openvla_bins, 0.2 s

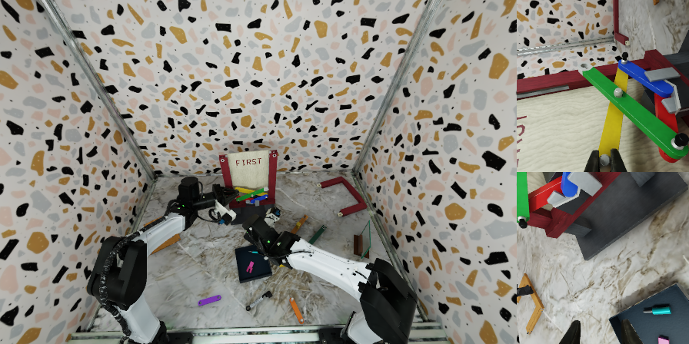R -16 224 769, -30 3 95, 77 59 22, 31. L -90 85 812, 87 -18 45, -21 69 69, 8. Camera 865, -2 -68 -73

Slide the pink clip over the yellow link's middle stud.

118 150 122 93 150 99 88 128 128 128 128 128 128 0
